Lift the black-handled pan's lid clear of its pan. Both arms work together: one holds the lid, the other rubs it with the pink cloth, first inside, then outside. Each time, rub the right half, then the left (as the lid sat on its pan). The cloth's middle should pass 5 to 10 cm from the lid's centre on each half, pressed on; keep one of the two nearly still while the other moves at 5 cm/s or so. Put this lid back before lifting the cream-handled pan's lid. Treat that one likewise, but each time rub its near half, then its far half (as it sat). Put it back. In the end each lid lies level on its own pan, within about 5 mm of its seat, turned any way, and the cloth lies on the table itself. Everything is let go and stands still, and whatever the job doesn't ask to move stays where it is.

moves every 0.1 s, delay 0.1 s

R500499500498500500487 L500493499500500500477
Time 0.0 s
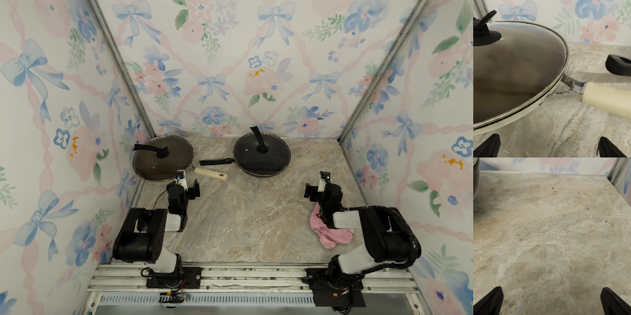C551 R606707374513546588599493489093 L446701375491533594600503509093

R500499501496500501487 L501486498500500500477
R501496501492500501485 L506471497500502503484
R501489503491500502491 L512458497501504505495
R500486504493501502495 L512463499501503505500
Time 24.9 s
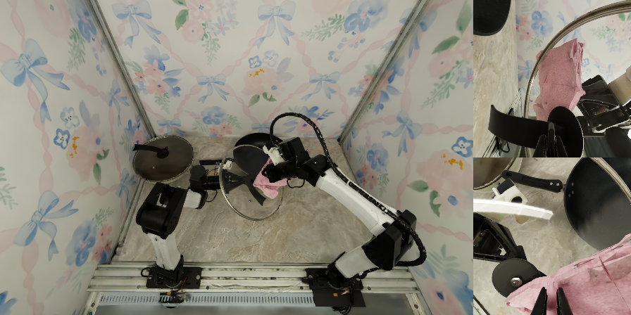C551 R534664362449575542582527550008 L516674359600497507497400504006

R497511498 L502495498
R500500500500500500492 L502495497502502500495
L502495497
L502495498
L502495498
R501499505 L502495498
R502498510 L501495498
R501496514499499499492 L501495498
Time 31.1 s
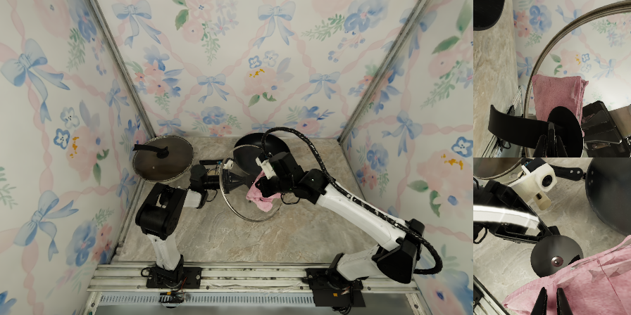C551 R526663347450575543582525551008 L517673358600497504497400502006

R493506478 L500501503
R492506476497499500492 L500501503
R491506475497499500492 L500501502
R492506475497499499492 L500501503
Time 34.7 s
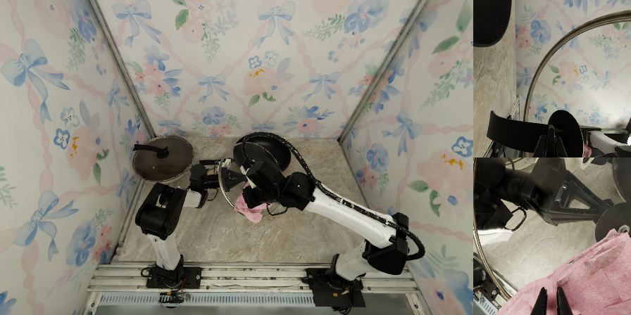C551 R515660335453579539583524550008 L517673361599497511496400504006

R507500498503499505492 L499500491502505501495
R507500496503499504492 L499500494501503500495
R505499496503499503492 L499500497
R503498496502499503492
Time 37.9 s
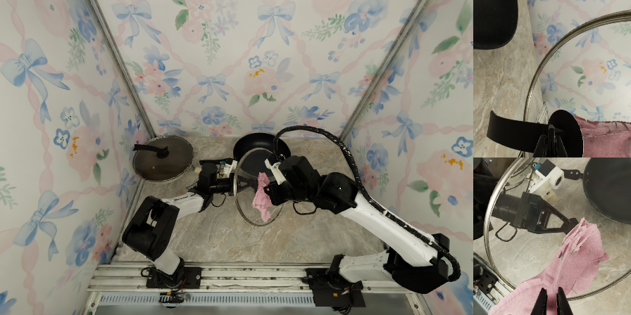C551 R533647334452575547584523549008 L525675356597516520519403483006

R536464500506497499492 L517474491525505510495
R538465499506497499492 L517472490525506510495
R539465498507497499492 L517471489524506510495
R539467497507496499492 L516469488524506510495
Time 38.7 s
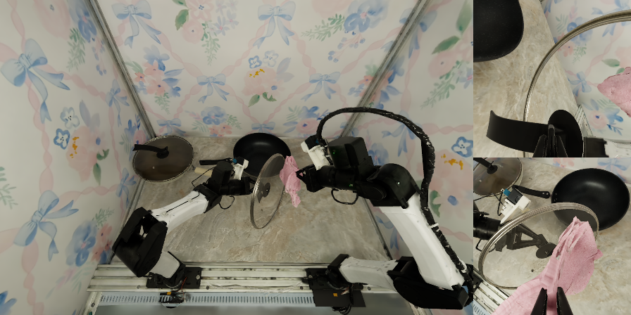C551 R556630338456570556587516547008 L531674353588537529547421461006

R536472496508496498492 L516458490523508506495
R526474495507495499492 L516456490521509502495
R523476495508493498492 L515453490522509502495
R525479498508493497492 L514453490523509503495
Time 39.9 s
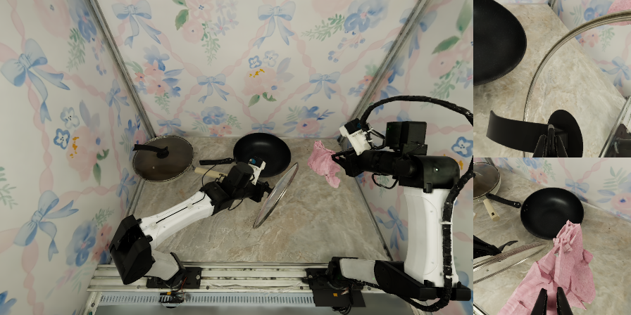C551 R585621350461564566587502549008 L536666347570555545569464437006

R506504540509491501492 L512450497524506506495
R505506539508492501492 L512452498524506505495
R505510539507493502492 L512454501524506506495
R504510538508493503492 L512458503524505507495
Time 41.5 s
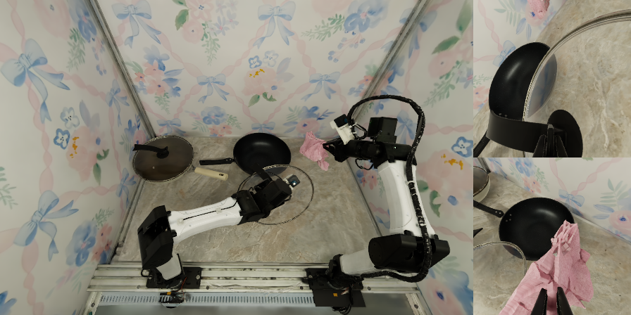C551 R591638376453558567582500557008 L544667350536552577556554437006

R497515499497486493492 L525493527528498518495
R493523501495482490492 L524496527527497519495
R489527501494479488492 L522499527527496520495
R484530501493477487492 L520502526526495521495
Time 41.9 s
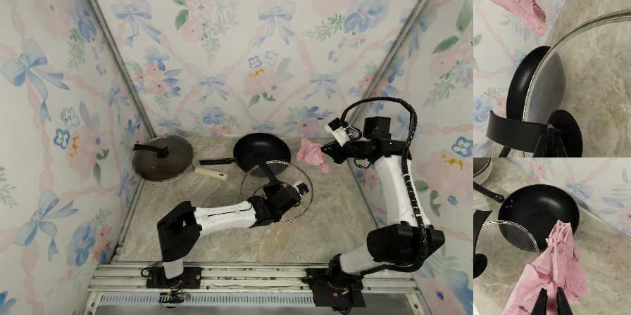C551 R590645377452565559576497565008 L551675355528544586542575448006

R480533501493476486492 L519504526526494521495
R480536501493478486492 L516501523524494519495
R482537501493480487492 L513498520522493517495
R486529501494484489492 L509490516519494513495
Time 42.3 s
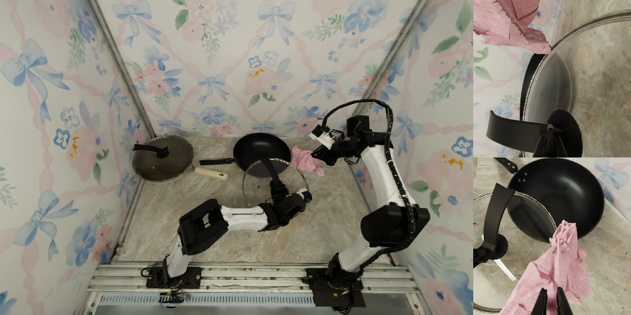C551 R584657379450576542559495580008 L556686360519534592524590463006

R489523502496487492492 L507482513516494509495
R492519502497490494492 L505478510513495505495
R493516502498492495492 L505478508511495504495
R493515503497493496492 L504482507509496504495
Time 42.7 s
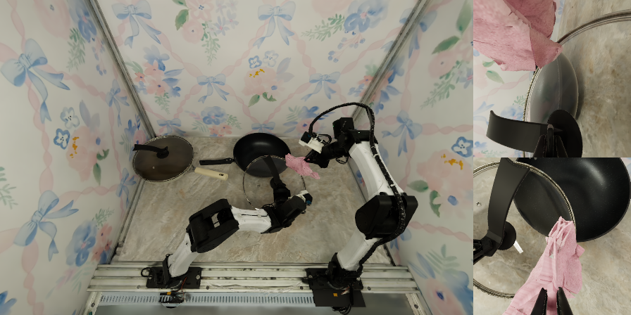C551 R581666380452582532549495587008 L557688363515526596517594472006

R494514503497494497492 L505487506507497504495
R495512502497495498492 L505491505506497505495
R496508502498496499492 L505491504505498505495
R496506502499497500492 L505490504505498504495
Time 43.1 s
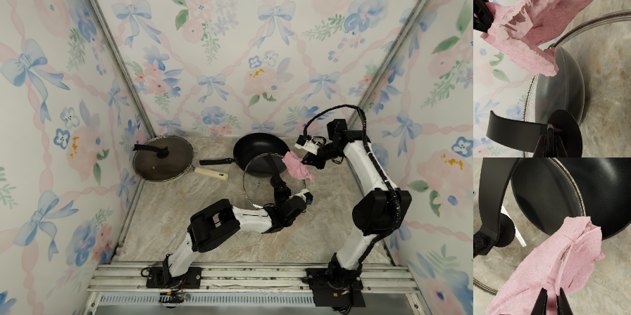C551 R579671381454584528545496589008 L557687364512523597517596476006

R495507502499497500492 L505489503505498503495
R495510503499497500492 L505488503505498503495
R495511502498497500492 L504489503505498503495
R496510501497498500492 L504490502504499503495
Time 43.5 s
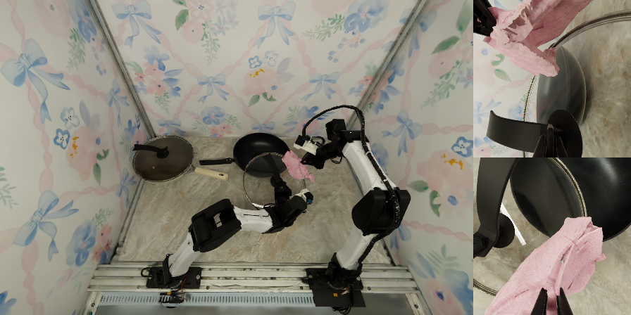C551 R579671381454584528544494590008 L557686364511521597516596477006

R497508501498498501492 L502493501503500503495
R497506500 L501496501
R498505500
R497504499498498501492
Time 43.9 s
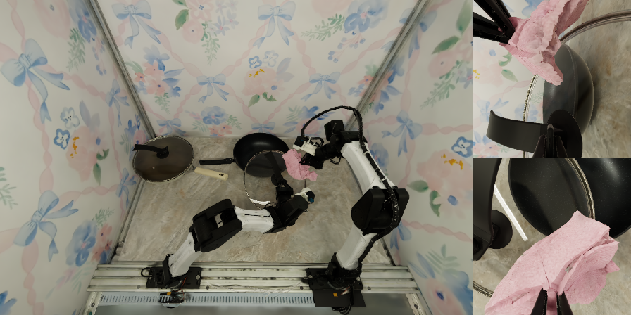C551 R579673382454585527544495590008 L558684365510518598515597481006

R497503499 L502502500
R498502499 L502502500
R498499498 L502502500
R498497498 L501501500
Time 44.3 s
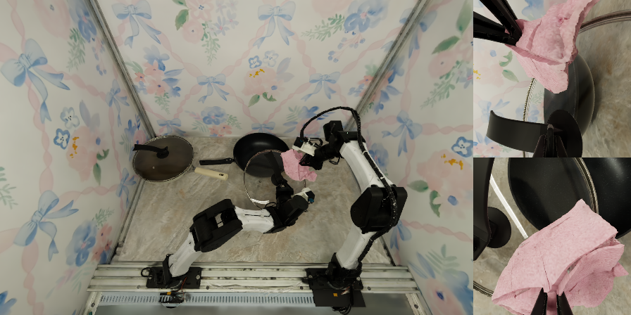C551 R579675382454585526543496590008 L558684365510518598514597481006

R498496499
R498496499
R498496500 L501502500
R499497500
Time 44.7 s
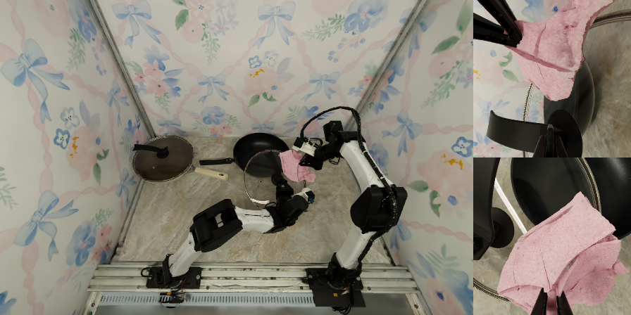C551 R578674382453585525542497590008 L558684365510518598514597481006

R499498501
hold
hold
hold
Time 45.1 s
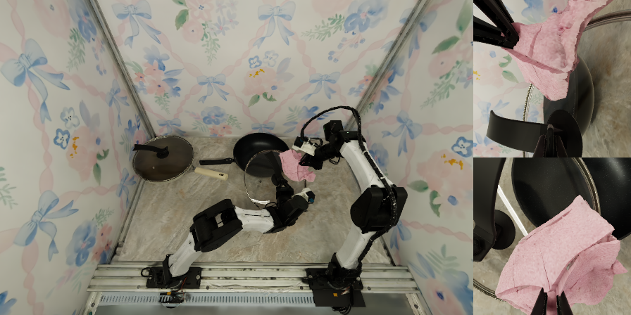C551 R578674382453585525542497591008 L558684365511518598514597481006

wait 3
R499502501
R497504502
R496505502
R496507503
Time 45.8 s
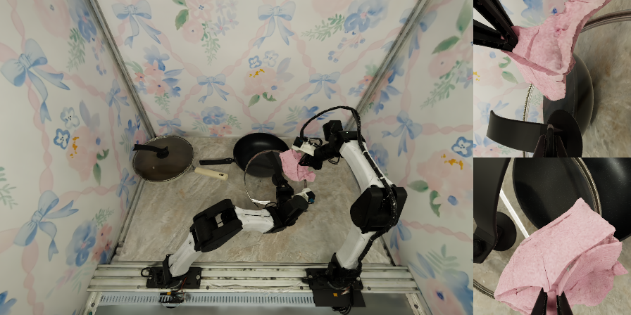C551 R577674382453585525542496591008 L558684365511518598514597481006

R496510504
R497511503
R497514503
R496515503
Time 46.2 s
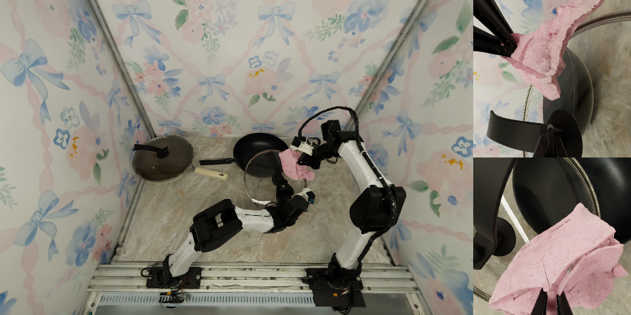C551 R575674383452584526541495591008 L558684365511518598514597481006

R497515503
R497515503
R497516503498502499492
R498515502498503499492
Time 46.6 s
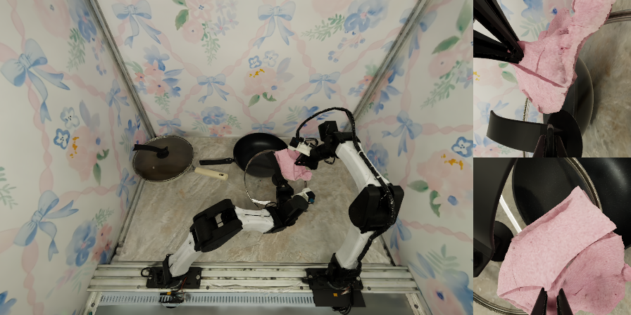C551 R574675383452584526541495591008 L558684365511518598514597481006

R498515502499503499492
R498515503499503499492
R499513503
R499512504
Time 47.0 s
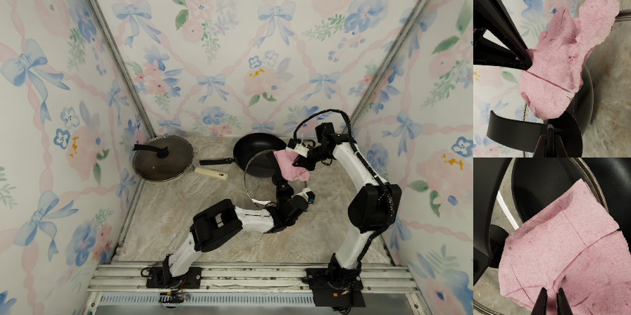C551 R572678384451584525541496591008 L558684365511518598514597481006

R499514504499502498492
R500515503499502498492
R500516503499502498492
R500517503499503498492
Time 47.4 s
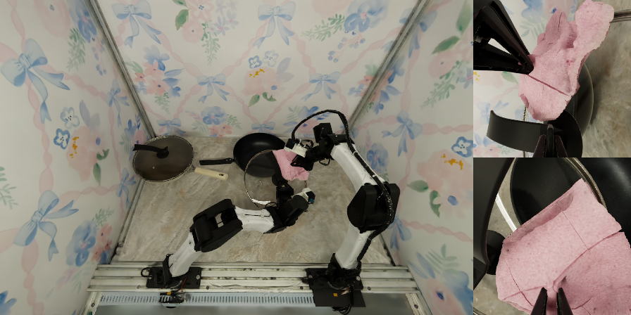C551 R570679384451583526541496591008 L558684365511518598514597481006

R500515503499503498492
R501513503499503497492
R503511503499503497492
R505511502499502497492
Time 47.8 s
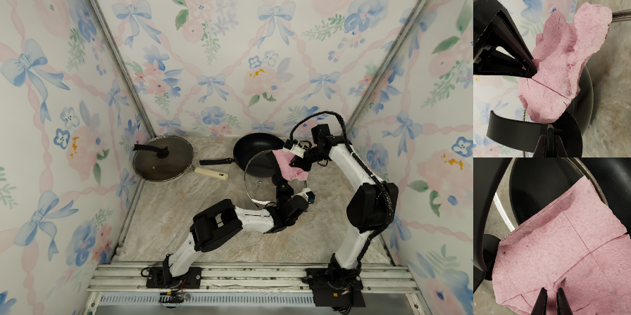C551 R569680385451583526542496591008 L558684365511518598514597481006

R505511502498502497492
R506511501498502497492
R505510501499502498492
R504507500
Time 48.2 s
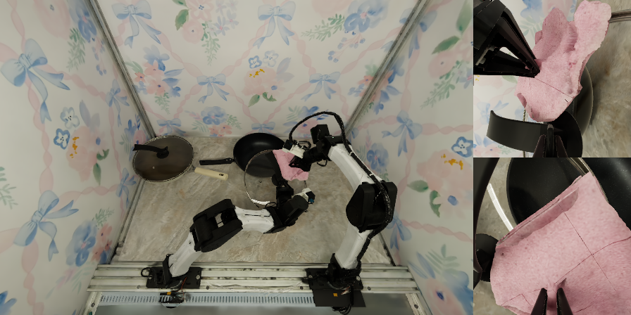C551 R569681385452584526542496591008 L558684365511518598513597480006

R504504500
R503500500 L501497500
R502499500 L501497500
L500497500
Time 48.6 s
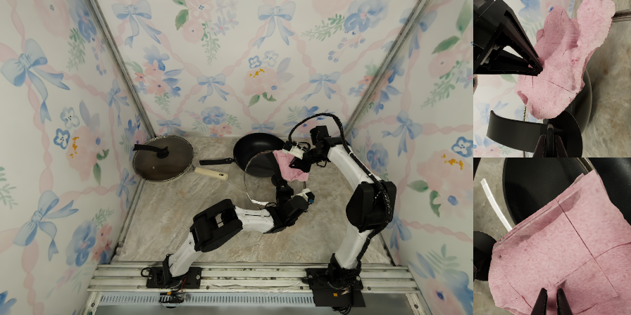C551 R570683385453584526543496590008 L558685365511519598512597480006

L500497500
L500497500
L500497500
L500497500
L500497500
L500497500
L500497500
L500497500
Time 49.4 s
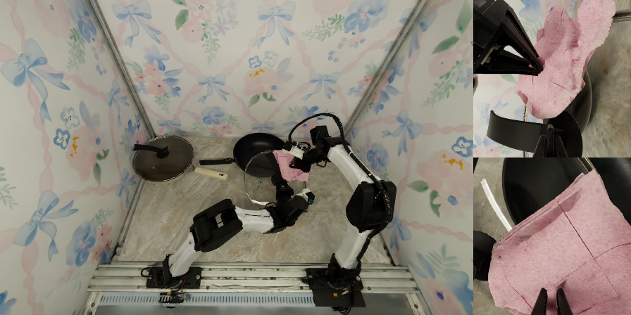C551 R570683385453584526543496590008 L558685365511519598512597480006

L500498500
L500498500
L500498500
L500498500
L500498500
L500498500
R498500493
R497502487
R496503482
R496502482 L500497501
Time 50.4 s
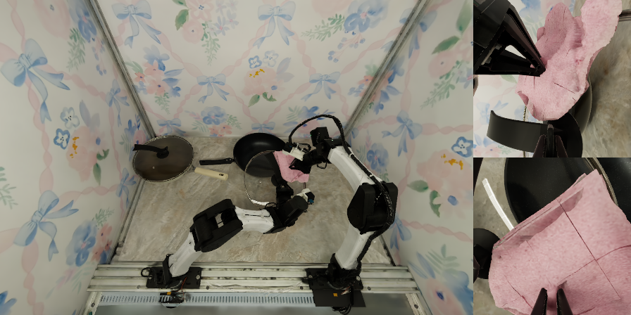C551 R570684383453584526543496590008 L558685365511519598513597480006

R493502483 L500497501
R492502484 L501498500
R494505485 L501498500
R497507484498498501492 L500498501
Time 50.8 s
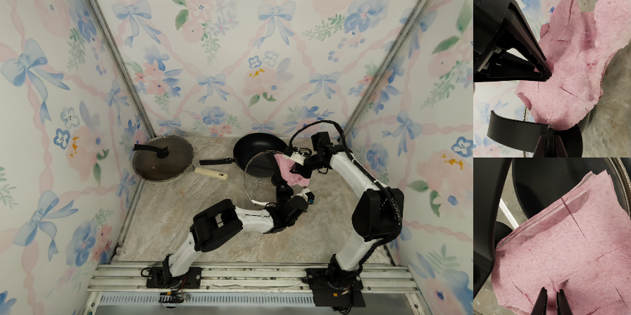C551 R570685379454584529545493589008 L558685365511519598513597480006

R501508490497498501492 L501498501
R506509494496498501492 L501498500
R506507499495498501492 L501498500
R505506504495497501492 L501498500
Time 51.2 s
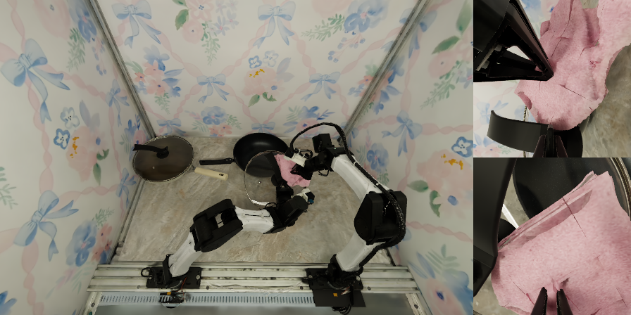C551 R571685378454583530545493589008 L558685365511518598513597480006

R501504510496497501492
R498502515498497501492
R497500518
R497498520
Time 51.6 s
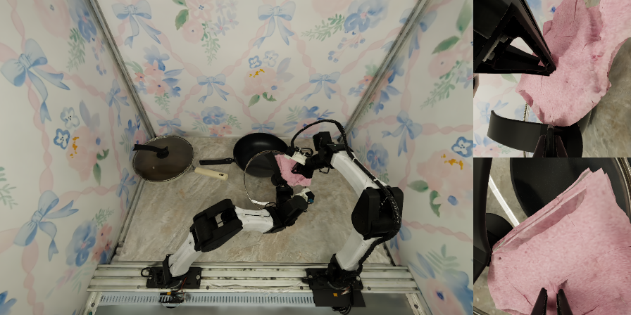C551 R572685380453584526544496590008 L558685365510518598513597480006

R497499515 L501499499
R496499514 L502499499
R495500512 L502499499
R495500514 L502499499
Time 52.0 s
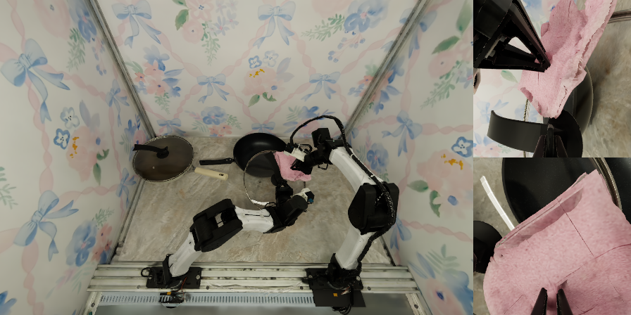C551 R571684384453584526544496590008 L558685365510518598513597480006

R495501511
R495501510
R494501510
R494500513
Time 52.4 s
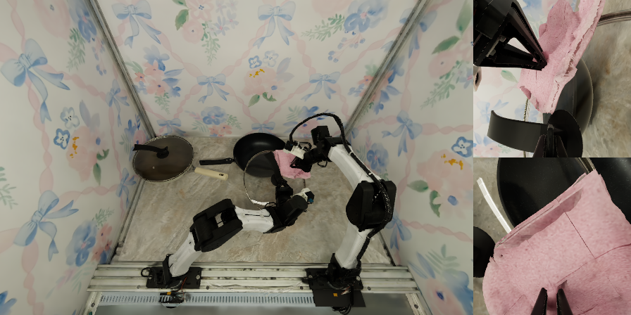C551 R571684386453584526544496590008 L558685365510518598513597480006

R493500513
R493501510
R493503507
R493504504
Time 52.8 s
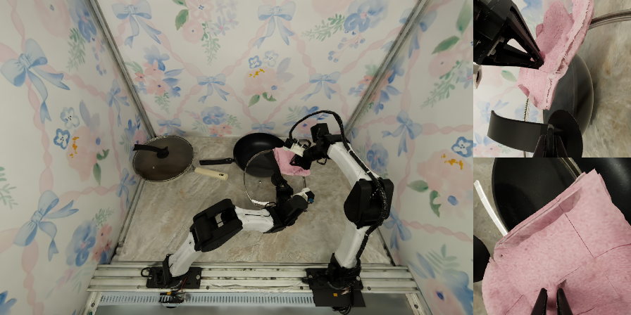C551 R571683389453584527544496590008 L558685365510518598513597481006

R493505504
R500500500500500500492
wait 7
R502494499500501500492
R503487498
R507471494500505500492
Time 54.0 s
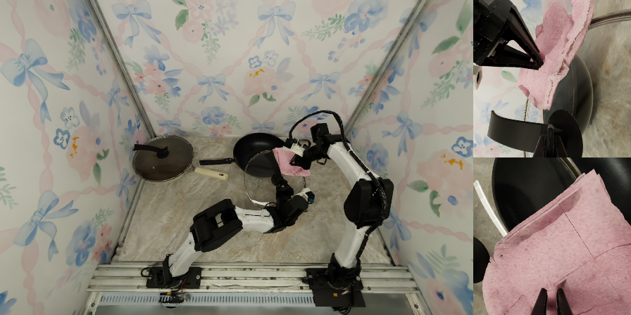C551 R571683389453584526544496590008 L558685365511518598513597480006

R511456491501507500492
R512440485502511500492 L497502502
R513426478503514500492 L495504503
R509421473504518500492 L494505504
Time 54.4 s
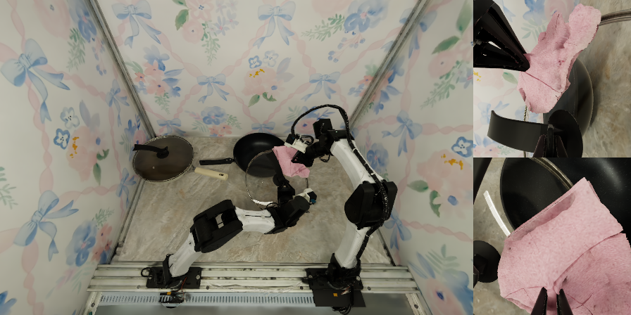C551 R572671386455584529550496587008 L559683364512517598515597481006

R505423470503521500492 L496505502
R493440469501523500492 L496505501
R481454469499524501492 L497505501
R473472471497524501492 L497505501
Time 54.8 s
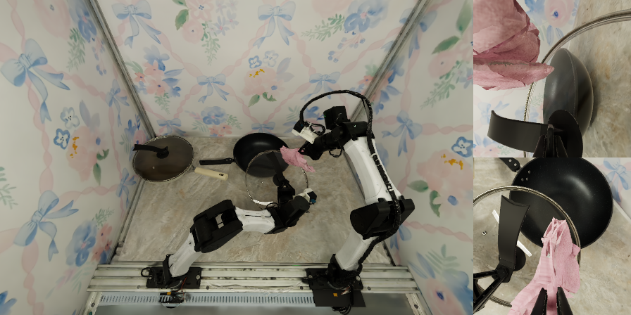C551 R570651380460582540563493577008 L559683364512517598515597481006

R472480475497525500492 L497505501
R475482479498525500492 L497505500
R476484480500525500492 L497505500
R477484480502525500492 L497505500
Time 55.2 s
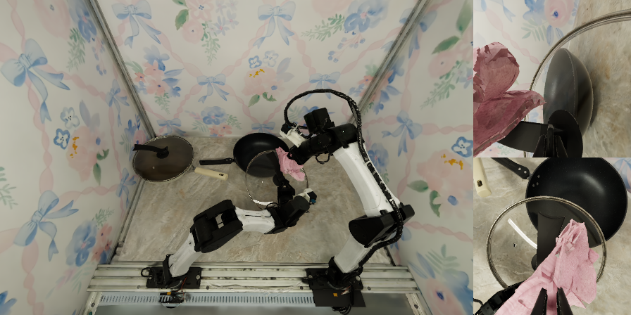C551 R557649371467586540575497566008 L559683364512518598515597481006

R476485480503524501492 L498503501
R488485487504519501492
R489487488505520502492
R486487486506521502492
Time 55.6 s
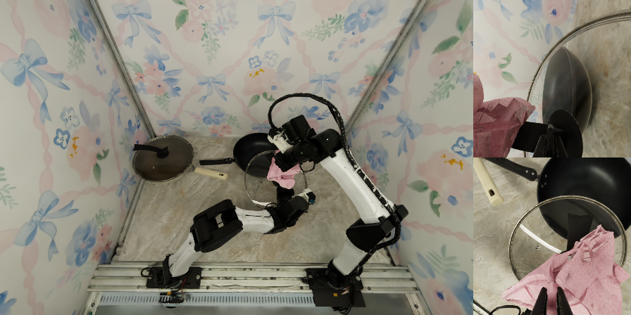C551 R546649363474587542584498555008 L559684364511518598514597480006

R479488481507522502492
R484488485506517502492
R487492488507520503492
R484496489507523504492
